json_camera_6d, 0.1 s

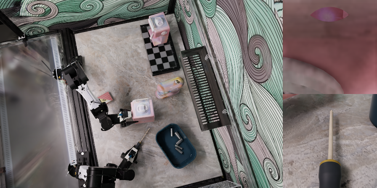R -31 322 1361, 51 -68 53, 84 53 -12, 25. L -33 132 1292, 97 -6 21, 12 95 -28, 46. Camera 1417, 0 -24 -97
{"right": {"position": [-0.031, 0.322, 1.361], "rotation": [0.194, -0.505, -0.841, 0.840, 0.528, -0.123], "gripper": 0.025}, "left": {"position": [-0.033, 0.132, 1.292], "rotation": [0.186, -0.297, -0.937, 0.123, 0.953, -0.278], "gripper": 0.046}}

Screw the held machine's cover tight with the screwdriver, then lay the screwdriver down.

{"right": {"position": [-0.031, 0.322, 1.361], "rotation": [0.194, -0.505, -0.841, 0.840, 0.528, -0.123], "gripper": 0.000}, "left": {"position": [-0.036, 0.132, 1.310], "rotation": [0.153, -0.332, -0.931, 0.146, 0.939, -0.311], "gripper": 0.001}}
